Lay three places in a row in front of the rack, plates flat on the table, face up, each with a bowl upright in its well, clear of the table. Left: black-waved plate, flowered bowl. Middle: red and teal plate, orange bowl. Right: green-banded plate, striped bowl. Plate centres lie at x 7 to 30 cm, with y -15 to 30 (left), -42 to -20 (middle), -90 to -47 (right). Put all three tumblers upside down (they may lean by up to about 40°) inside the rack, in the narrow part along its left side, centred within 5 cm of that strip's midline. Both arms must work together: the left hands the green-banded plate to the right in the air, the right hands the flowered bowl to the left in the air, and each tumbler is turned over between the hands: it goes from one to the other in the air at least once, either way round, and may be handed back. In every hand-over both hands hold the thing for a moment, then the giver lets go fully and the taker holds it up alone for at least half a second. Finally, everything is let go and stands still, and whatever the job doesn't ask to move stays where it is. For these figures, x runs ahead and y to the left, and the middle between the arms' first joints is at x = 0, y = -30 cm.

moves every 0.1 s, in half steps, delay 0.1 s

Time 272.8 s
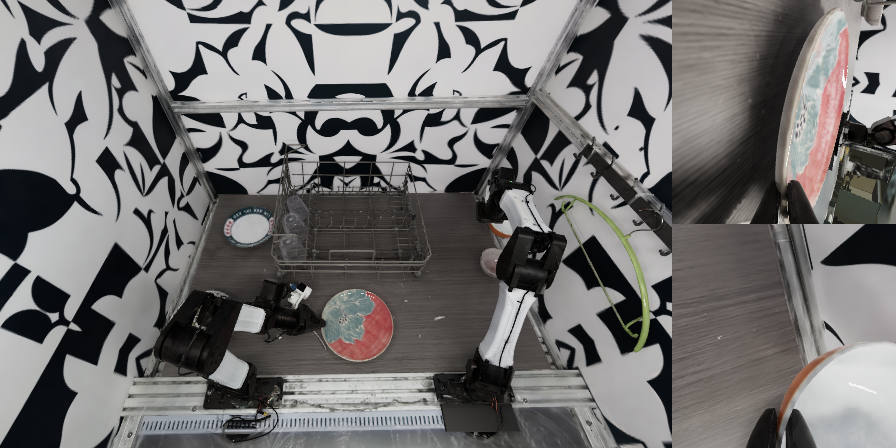C551 R637696411533589531594474477005 L490718328587549502549413499004

L500502504
L500502504
L500502504
L498502503
L498502503
L498502503
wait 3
R480492479 L498504503
R462482458500496500495 L498506503
R443470438 L499506502
R450448454508496498495 L499506502
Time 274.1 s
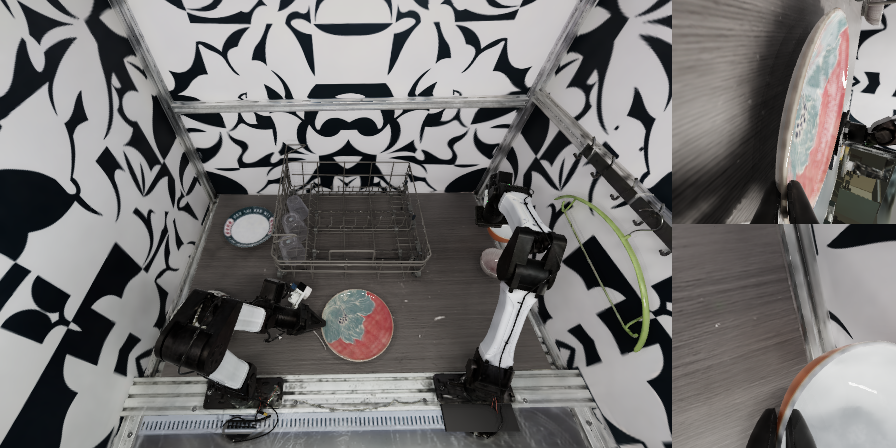C551 R635700406532591527594474478005 L490718328587549501549413499004

R447424463516496495495 L499506502500498500521
R447428459518496496495 L499506502500498500521
R443440443513496498495 L499506502500498500516
R452452455510498499495 L497504501
R453452457511498497495 L498504499
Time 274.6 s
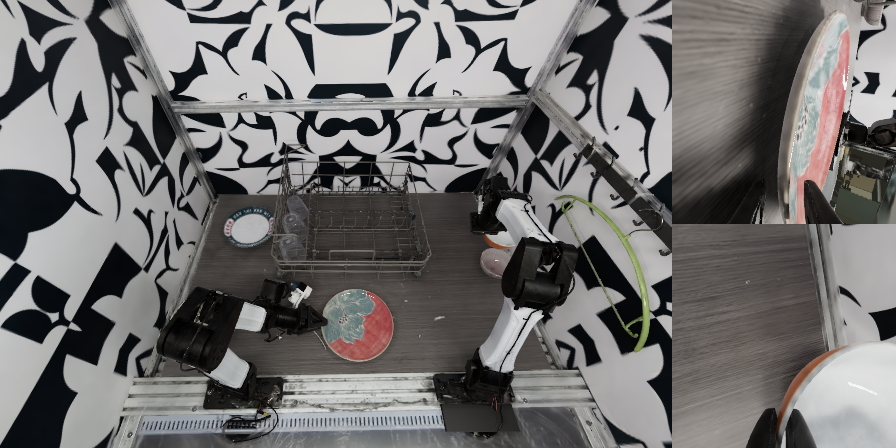C551 R624693396531590530595473482005 L490718329587548502548413498023

R448454450511498497495 L497504496
R441456434508496498495 L497504496
R451456449510498499495 L497504494
R451456449508498498495 L497504496
R448466441504498497495 L497504496
